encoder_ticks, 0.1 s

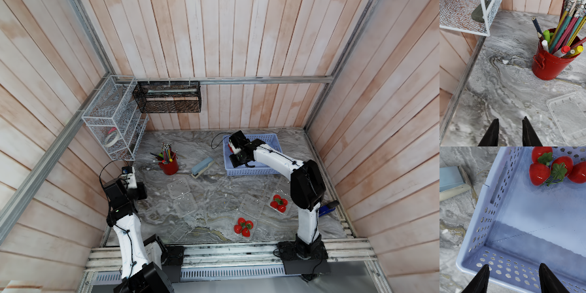R joints 34 114 94 -45 7 8, 409 -59 120, 40 12 -91, 39 -92 5, 53. L joints 33 47 32 -23 19 13, 261 408 171, 79 13 -59, 16 -99 1, 26. Camera -125 51 900, 63 -2 -78, -3 -100 -1
2433,3346,3112,1541,2129,2141,53,2420,2584,2410,1788,2267,2201,26

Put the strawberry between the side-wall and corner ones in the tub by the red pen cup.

2375,3493,3271,1578,2072,2070,54,2420,2583,2410,1788,2267,2201,25
